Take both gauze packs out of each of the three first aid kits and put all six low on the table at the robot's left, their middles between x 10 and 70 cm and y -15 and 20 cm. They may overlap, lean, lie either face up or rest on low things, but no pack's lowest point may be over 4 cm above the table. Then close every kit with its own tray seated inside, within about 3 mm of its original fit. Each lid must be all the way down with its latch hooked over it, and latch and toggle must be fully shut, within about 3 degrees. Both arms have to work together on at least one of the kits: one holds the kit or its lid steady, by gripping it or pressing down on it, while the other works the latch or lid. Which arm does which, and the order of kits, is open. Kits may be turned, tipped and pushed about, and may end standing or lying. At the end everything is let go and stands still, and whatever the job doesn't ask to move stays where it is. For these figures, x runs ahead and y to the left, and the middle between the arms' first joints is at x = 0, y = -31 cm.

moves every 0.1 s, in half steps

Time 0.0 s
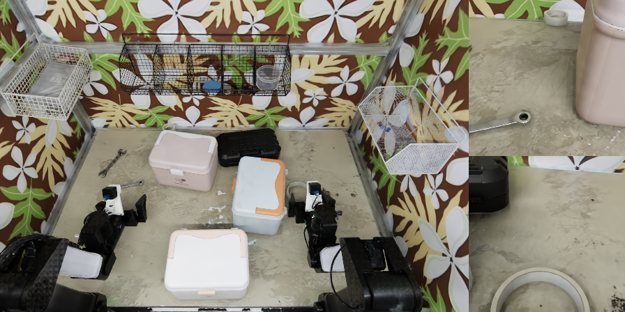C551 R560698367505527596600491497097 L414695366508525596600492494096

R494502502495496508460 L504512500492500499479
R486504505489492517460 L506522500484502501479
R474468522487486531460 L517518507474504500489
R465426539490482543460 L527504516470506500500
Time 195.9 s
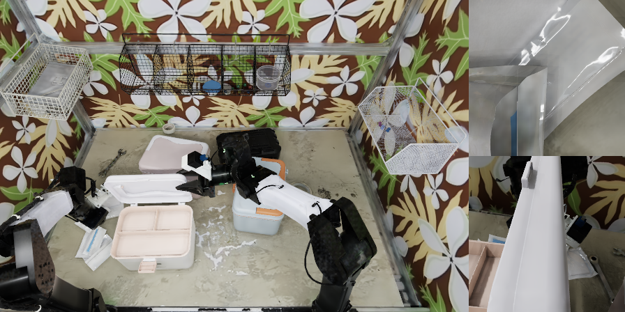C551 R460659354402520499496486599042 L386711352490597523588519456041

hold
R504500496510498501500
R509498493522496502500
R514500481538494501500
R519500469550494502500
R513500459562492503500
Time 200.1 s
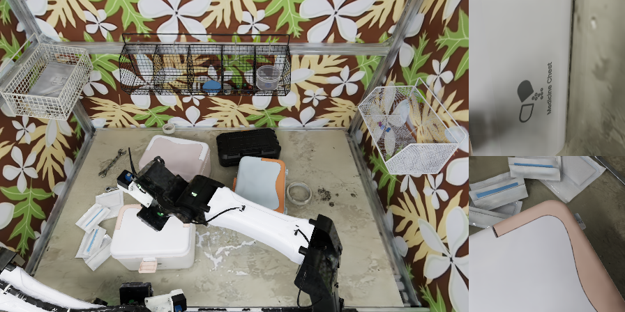C551 R442661334438572531544499590000 L443693297498571570503570429000

R496524498497502492500 L496496504
R496522500497502494500
R494522500498502494500
R496520500498502494500
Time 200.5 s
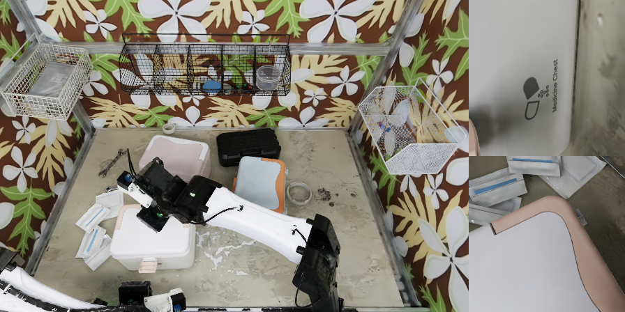C551 R442663334439573531544499590000 L443693298498570571503571430000

R496512500
hold
hold
hold
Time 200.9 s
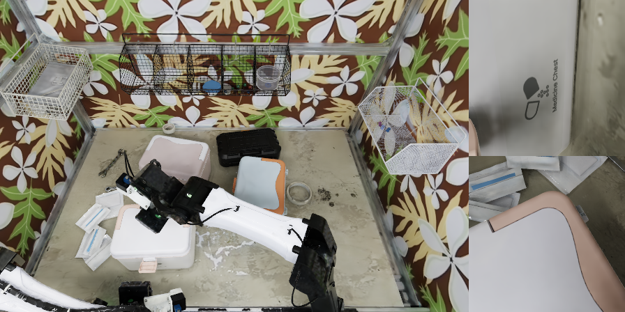C551 R441664334441574531545499589000 L443693298498570571502571430000

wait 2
R496504502502500504500 L504498502498504500500
R490510505503500508500 L505494508498506502500
R490536505503500508500 L507490519498506502500
R492560505503500508500 L508488527
R498568502503500506500 L510490529
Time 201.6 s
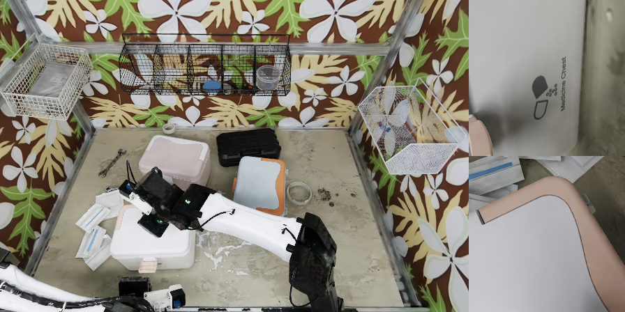C551 R441674334442575530545499589000 L442692300497571570501570429000

R500558502503500508500 L510492529500504496500
R502534502505500510500 L508494521
R506518500505500510500 L505496514502504498500
R512520497 L503492510
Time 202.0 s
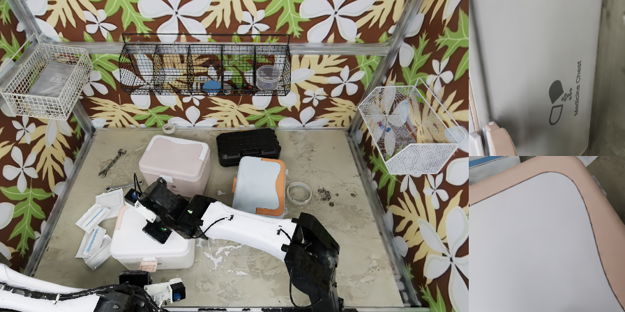C551 R441680333439573531544499590000 L442691303498572570501570428000

R517524493498500498500 L503486510
R519524493 L503478512
R519526491497500494500 L505472510
R519526490497500494500 L509468513
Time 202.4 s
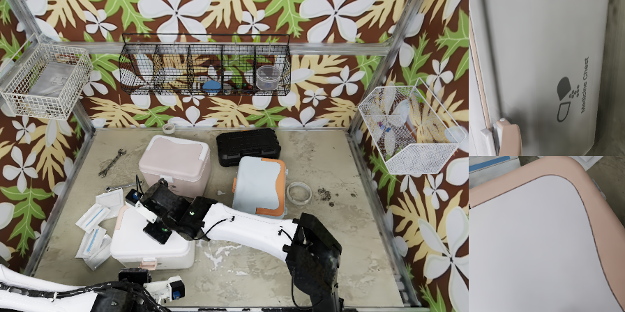C551 R441680334438571532544499590000 L442689304497571570501570428000

R519526488497500494500 L511470513
R519526488495500492500 L511476517
R519526488495500492500 L511482517502504496500
R521526488495500492500 L510484521502504496500
